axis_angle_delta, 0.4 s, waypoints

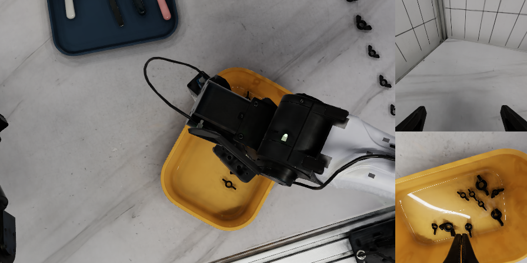R 224 -76 91, 16 8 -98, 47 -88 1, 4. L 395 349 99, 89 33 -32, 35 -94 3, 91. Camera 156 8 772, 14 -3 -99, -29 -96 -1

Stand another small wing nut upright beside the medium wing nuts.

right position: 0.1 0.2 0.9; rotation: 0.74 -0.67 -0.03 1.4; gripper: 0.0
left rotation: 0.25 -0.93 0.27 0.1; gripper: 9.2
